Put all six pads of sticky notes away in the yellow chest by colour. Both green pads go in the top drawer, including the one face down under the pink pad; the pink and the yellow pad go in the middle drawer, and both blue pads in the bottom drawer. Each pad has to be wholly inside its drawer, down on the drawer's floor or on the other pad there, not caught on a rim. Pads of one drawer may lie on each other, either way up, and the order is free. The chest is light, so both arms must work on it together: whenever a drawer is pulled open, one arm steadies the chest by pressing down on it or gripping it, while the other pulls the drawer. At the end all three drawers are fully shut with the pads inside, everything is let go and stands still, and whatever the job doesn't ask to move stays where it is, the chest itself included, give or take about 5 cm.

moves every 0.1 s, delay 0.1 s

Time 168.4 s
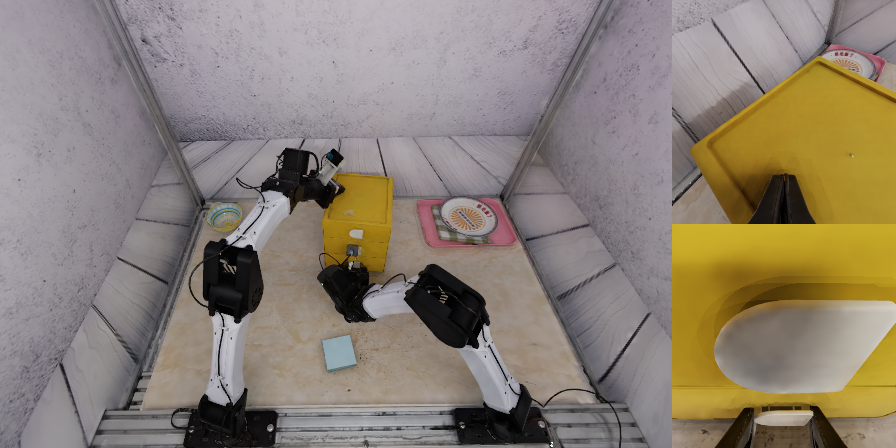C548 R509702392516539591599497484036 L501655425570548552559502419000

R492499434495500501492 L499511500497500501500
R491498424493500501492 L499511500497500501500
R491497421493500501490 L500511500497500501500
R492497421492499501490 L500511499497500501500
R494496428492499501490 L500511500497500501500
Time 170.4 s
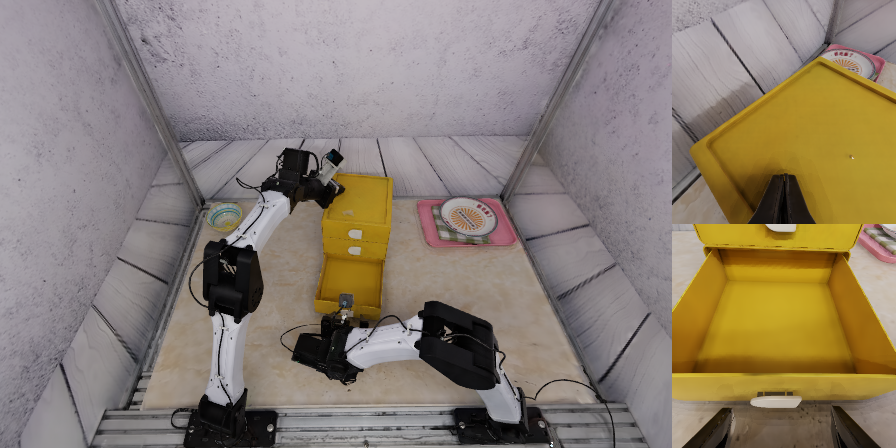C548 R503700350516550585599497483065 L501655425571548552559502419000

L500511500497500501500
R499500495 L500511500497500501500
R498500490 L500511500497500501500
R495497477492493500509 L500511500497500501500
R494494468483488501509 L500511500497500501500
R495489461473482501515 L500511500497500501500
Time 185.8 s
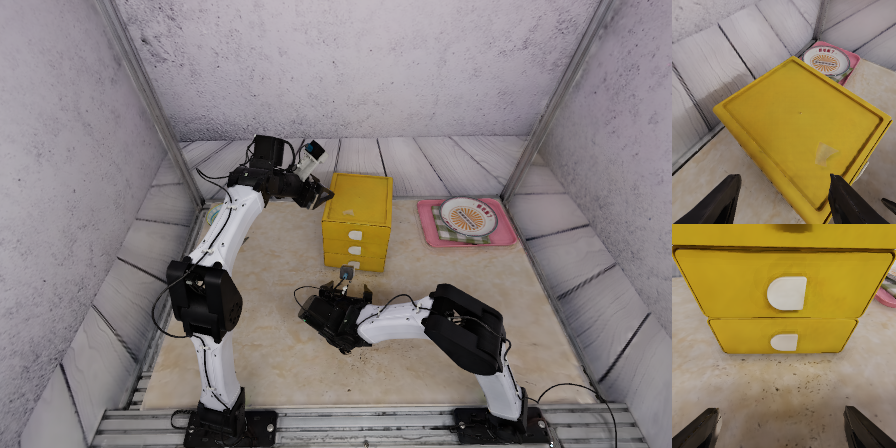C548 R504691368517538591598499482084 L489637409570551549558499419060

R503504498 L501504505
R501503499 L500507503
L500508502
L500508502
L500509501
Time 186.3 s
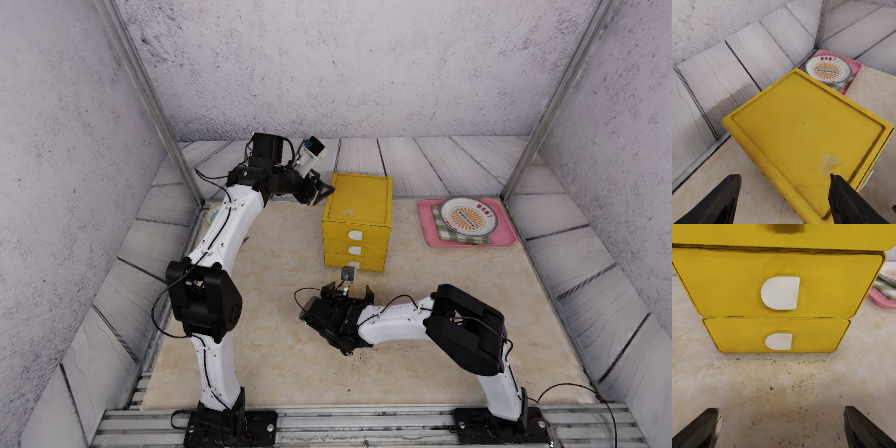C548 R505691368518538591598497482084 L490636410571549551558500419060

L500509501
L500509501
L500508501
L500508501
L500508501
L500505500
L499503499
L499502499
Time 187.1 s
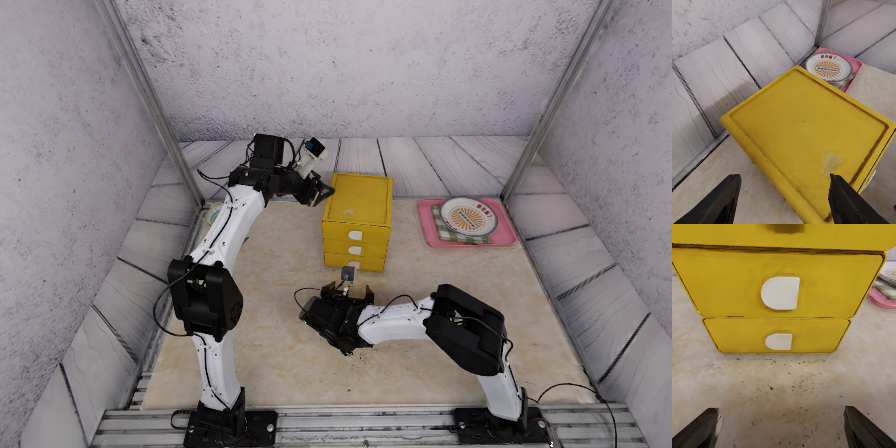C548 R505691368518538591598497482084 L490638410570550550558499419060

L499502499
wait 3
R499497501
R499493501
R502474510
R505454519
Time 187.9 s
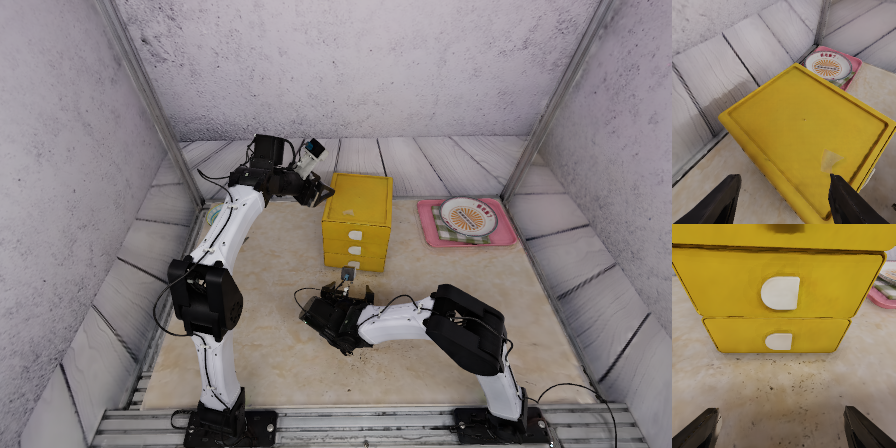C548 R505691368518538591598496482084 L490638410570551550558499419060

R506433535500499500491
R506419548501499501491
R507432552500499500485
R506452547499498498490
R504478534497496495494
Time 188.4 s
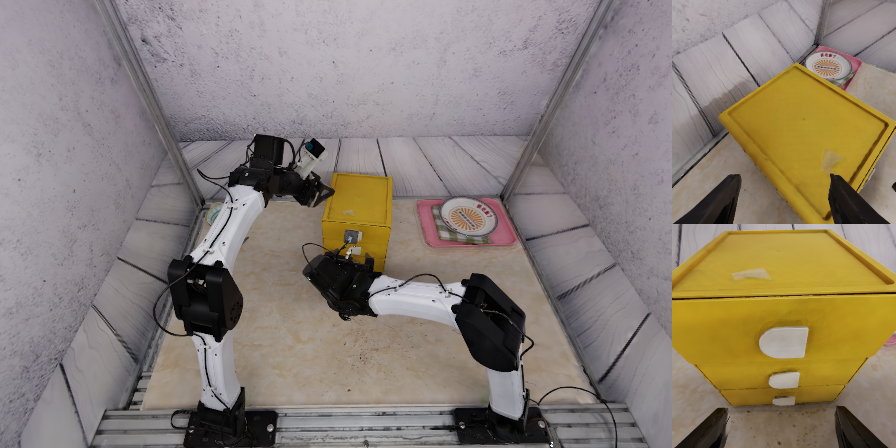C548 R507667384518536592598502480066 L490638410570551550558499419060

R502493527496496495500
R500501521496496496500
R499503520497497497500
R499504517498498498500
R499503516
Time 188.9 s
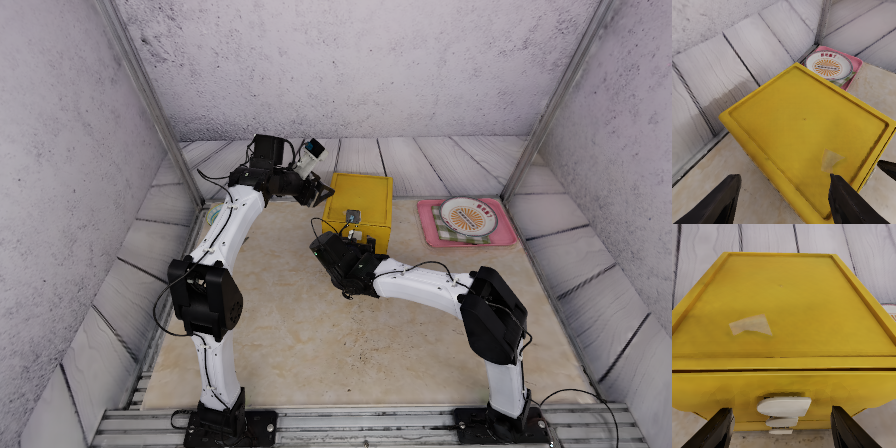C548 R508664390517538591598497483066 L490638410570551550558499419060

R498502514
R498500513
R497499511
R497499510
R497499510
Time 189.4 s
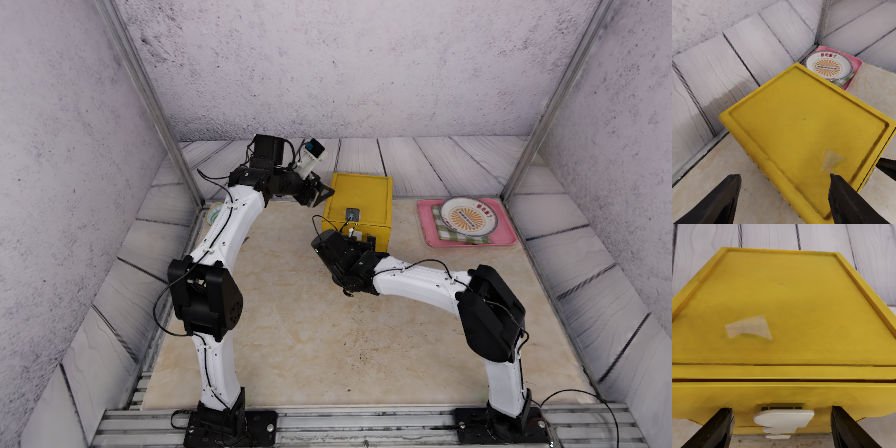C548 R508665391517538591598496483066 L490638410570551550558499419060

R498500509
R499500508
R499500505
R499500503
R500499503
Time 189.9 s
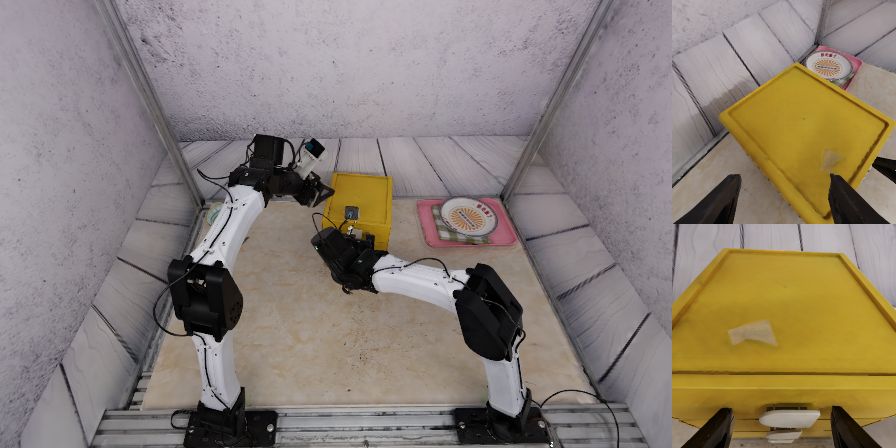C548 R507665393516539591599497484066 L490638410570551550558499419060

R500499502
R500499502
R500499502
hold
hold
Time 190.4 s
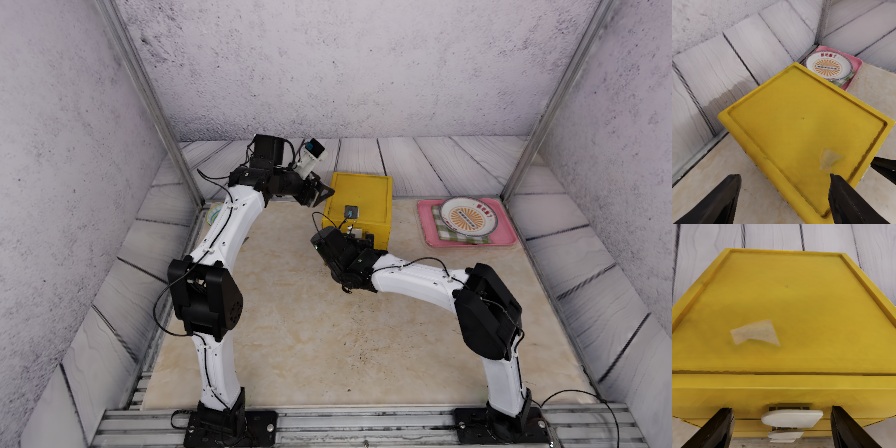C548 R507665394516539591599497484066 L490638410570551550558499419060

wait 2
R501500498
R500500496
R500500492
R499500489
R497498478
R496497467
R496494453500501499512
R495490440500501498512
R498482436500501499515
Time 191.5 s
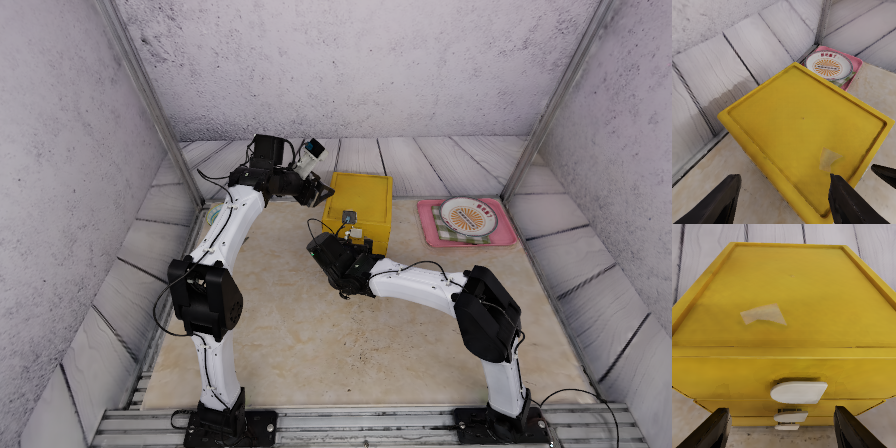C548 R503666386515540591599498485077 L490638410570551550558499419060

R503479438501502499509
R509482449501504498505
R512485459501504497500
R513487472501504497500
R513487481502503497500
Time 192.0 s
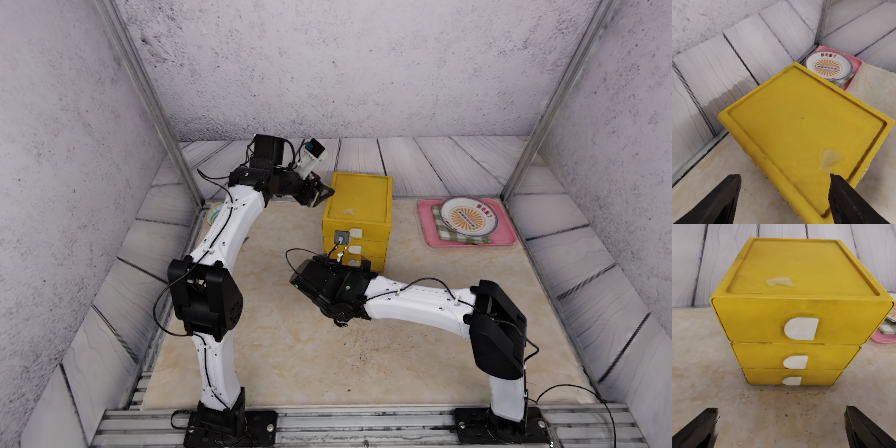C548 R501663370514541590599498485085 L490638410570551550558499419060

R511485486503503498500
R509485488503502499500
R508485488503501499500
R507485488503501499500
R507487490
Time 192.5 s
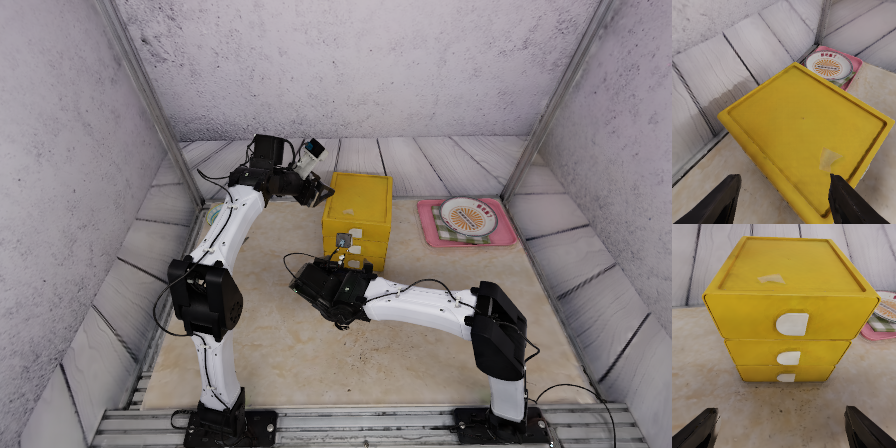C548 R502661369516540590599498483085 L490638410570551550558499419060

R506492493
R504499497
R502504499
R501505500
R500505500
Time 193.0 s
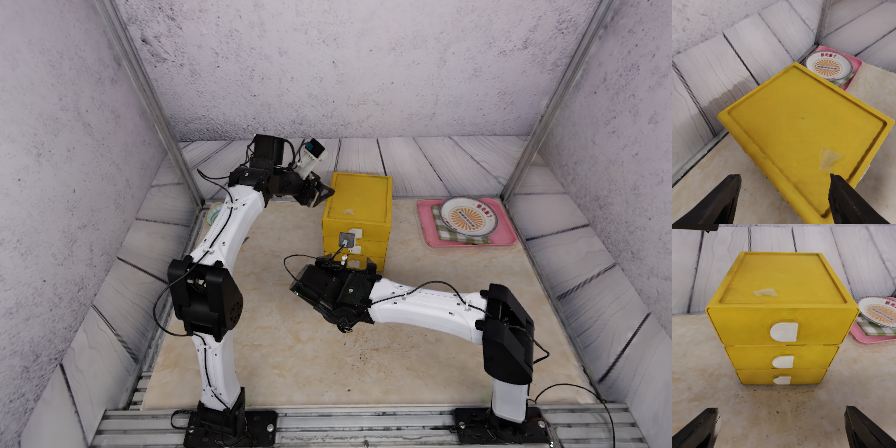C548 R503658367517538591598498482085 L490638410570551550558499419060

R499505500
R499504500
R499503500
R499503500
R499503500
R499503500
R499502500
